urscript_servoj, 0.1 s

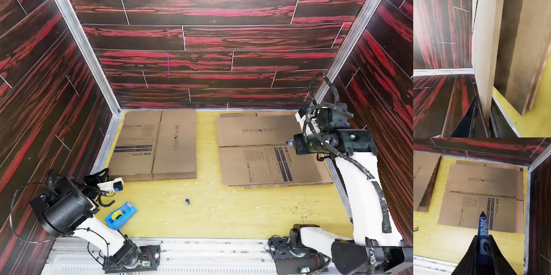R joints -5 68 83 -70 -5 -8, 278 -305 293, 57 5 -82, 9 -100 0, 18. L joints 47 103 26 46 55 109, 331 455 69, 93 -21 -30, -31 -5 -95, 17. Camera -120 35 874, 61 -3 -79, -6 -100 -1
servoj([-0.0819, 1.1798, 1.4470, -1.2228, -0.0915, -0.1400]) # right
rq_move(206) # right
servoj([0.8147, 1.7941, 0.4520, 0.8038, 0.9636, 1.9076]) # left
rq_move(207) # left

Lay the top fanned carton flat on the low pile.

rq_move(255) # right
servoj([0.7796, 1.6989, 0.4690, 0.5053, 0.7906, 2.0076]) # left
rq_move(173) # left
